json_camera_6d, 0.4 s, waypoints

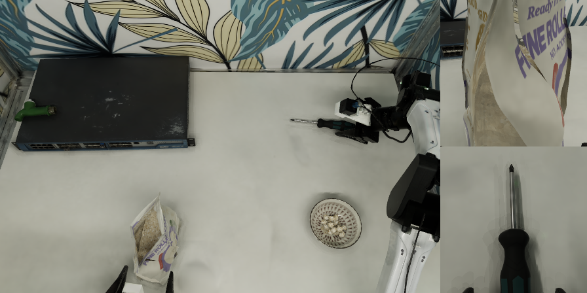R 324 -61 918, -64 5 77, 18 -96 21, 56. L -147 263 700, 12 -81 57, 99 11 -5, 92. Camera 818, 0 -47 -88
{"right": {"position": [0.324, -0.061, 0.918], "rotation": [-0.749, -0.272, -0.604, 0.182, -0.961, 0.208], "gripper": 0.056}, "left": {"position": [-0.147, 0.263, 0.700], "rotation": [0.025, -0.575, -0.818, 0.993, 0.112, -0.048], "gripper": 0.092}}

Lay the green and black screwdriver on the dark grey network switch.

{"right": {"position": [0.307, -0.059, 0.946], "rotation": [-0.708, -0.260, -0.657, 0.184, -0.966, 0.184], "gripper": 0.055}, "left": {"position": [-0.147, 0.271, 0.676], "rotation": [0.060, -0.660, -0.749, 0.984, 0.167, -0.068], "gripper": 0.092}}
